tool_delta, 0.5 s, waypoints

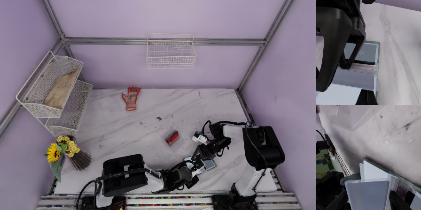R 213 850 318, -73 61 -32, 57 79 21, 59. L 205 851 258, 75 50 44, 50 1 -87, 0. Camera 889, 1 78 63, 100 -1 0

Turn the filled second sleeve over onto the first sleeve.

R501499496500501499513 L500500500500499500500
